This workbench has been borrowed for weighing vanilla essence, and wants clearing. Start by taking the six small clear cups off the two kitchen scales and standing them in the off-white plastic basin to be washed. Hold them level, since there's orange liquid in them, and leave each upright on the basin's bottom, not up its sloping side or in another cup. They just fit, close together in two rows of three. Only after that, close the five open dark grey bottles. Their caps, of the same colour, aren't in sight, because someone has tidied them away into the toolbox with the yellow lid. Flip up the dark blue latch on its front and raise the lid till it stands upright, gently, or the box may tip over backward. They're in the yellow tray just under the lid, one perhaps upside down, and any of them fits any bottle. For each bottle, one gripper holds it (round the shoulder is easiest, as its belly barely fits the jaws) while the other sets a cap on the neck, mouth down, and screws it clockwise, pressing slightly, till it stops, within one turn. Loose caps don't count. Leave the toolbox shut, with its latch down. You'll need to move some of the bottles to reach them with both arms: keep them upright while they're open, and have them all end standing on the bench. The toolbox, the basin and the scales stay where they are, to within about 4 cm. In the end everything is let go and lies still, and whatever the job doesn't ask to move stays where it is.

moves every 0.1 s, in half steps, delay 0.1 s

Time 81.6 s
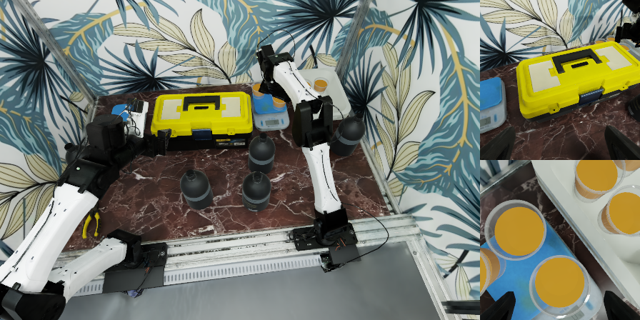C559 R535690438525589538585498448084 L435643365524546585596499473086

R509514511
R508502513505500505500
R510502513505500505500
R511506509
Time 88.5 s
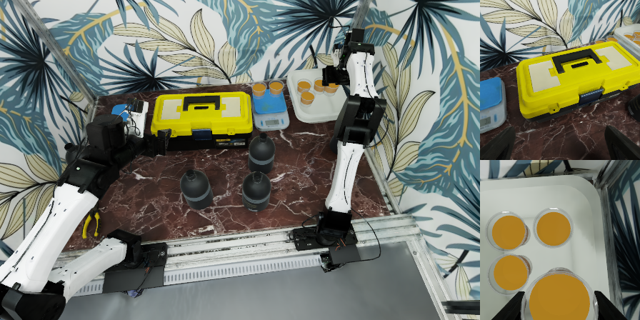C559 R587680446499589546600500503063 L435643365524546585596499473086

hold
hold
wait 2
R497526506
R494548511
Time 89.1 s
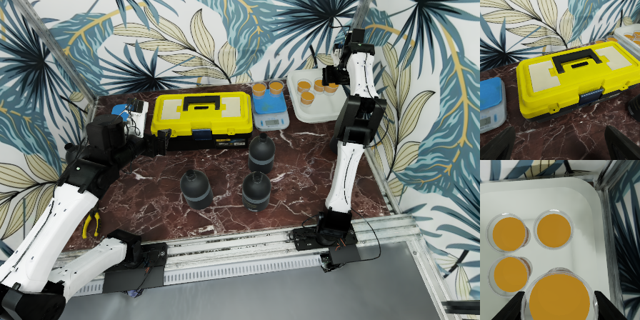C559 R587680446499588548600500503063 L435643365524546585596499473086

R494552511
R493554509
R496548514
R494550511
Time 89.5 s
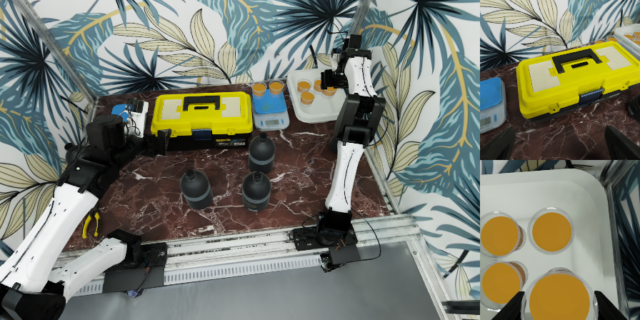C559 R588687448499588547600500503063 L435643365524546585596499473086

R495542507
R495540505
R494536503
R494534501
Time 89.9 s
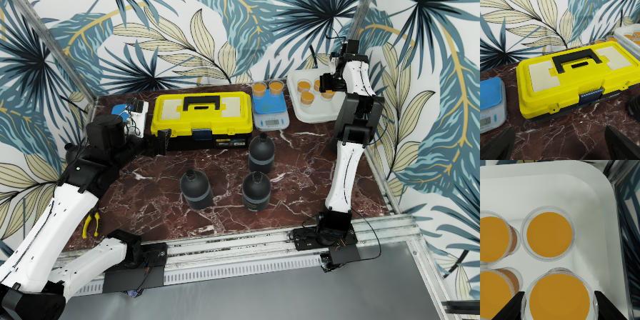C559 R588691449499588548600500503063 L435643365524546585596499473086

R492536499
R492536499
R492538499
R492534499
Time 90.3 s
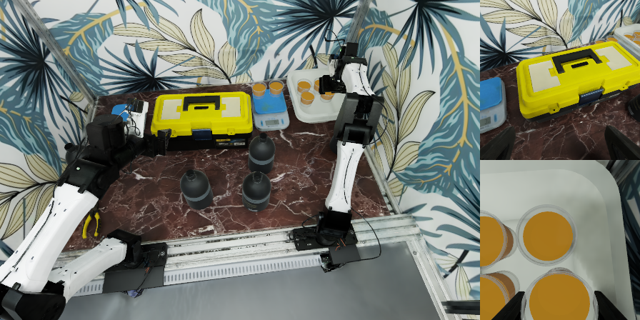C559 R588694450499587549600500503063 L435643365524546585596499473086

R490528497
R491522495
R491520495
R491520493
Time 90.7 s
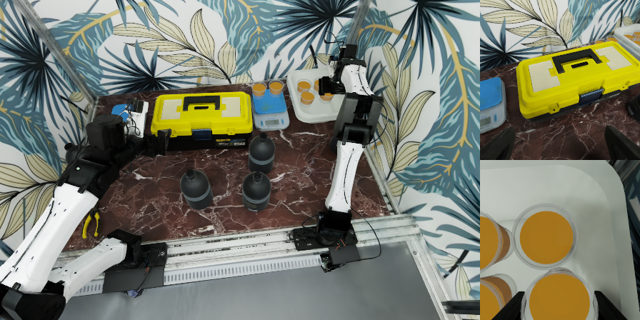C559 R588695450499587549600500503063 L435643365524546585596499473086

R491518493
R491516493
R492508497
R496502499
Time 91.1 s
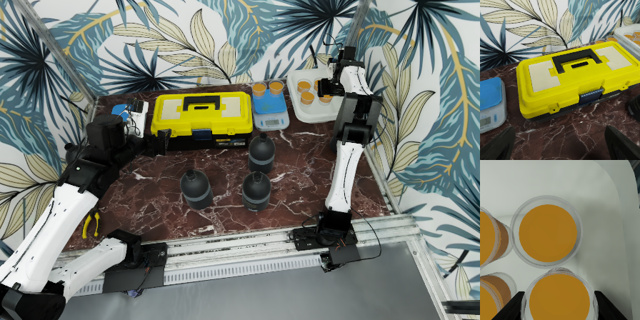C559 R587697449498588547600500503063 L435643365524546585596499473086

hold
hold
R504502499
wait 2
R502502498498500500514
